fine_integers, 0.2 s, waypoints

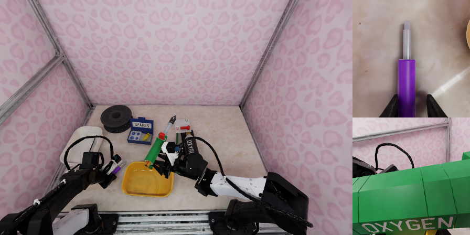R 197 43 239, 36 93 0, 92 -36 -17, 45. L 208 276 17, 37 -21 -91, -62 -78 -8, 36. Camera -105 -28 828, 66 -4 -75, -2 -100 3
19736,4327,23943,-15214,-8581,-13531,4481,20753,27577,1663,28225,-10157,6588,3596

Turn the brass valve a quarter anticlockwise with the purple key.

19735,4327,23939,-15235,-8558,-13517,0,20608,27499,1851,28142,-10135,6538,3642
